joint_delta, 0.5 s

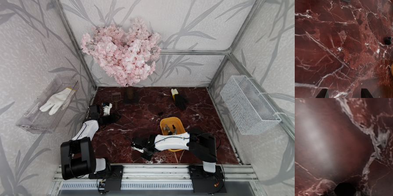R joints 74 113 71 -40 1 6, 106 59 17, 5 13 -99, 93 -37 -1, 39. L joints 14 78 42 -20 40 -5, 324 267 124, 54 -54 -65, -10 -80 59, 33. Camera -115 61 880, 63 -1 -77, 0 -100 1

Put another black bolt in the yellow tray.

R500501494502499493486 L500500500500500500501
